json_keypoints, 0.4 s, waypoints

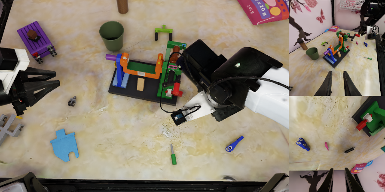R 240 -165 150, 30 -20 -93, 86 47 17, 25. L 251 231 232, 45 -84 -30, -88 -47 -1, 24. Camera -2 12 712, 41 1 -91, 1 -100 -1
{"right": {"points": [204.9, -141.2, 262.3, 221.0, -175.6, 146.2, 259.8, -154.3, 154.0]}, "left": {"points": [197.3, 332.4, 268.3, 231.9, 221.2, 231.9, 270.5, 241.7, 232.2]}}

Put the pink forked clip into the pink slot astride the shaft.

{"right": {"points": [207.0, -185.2, 168.3, 207.9, -224.8, 52.8, 244.1, -197.6, 52.6]}, "left": {"points": [196.3, 331.8, 268.7, 230.7, 220.2, 233.8, 268.5, 240.1, 233.6]}}
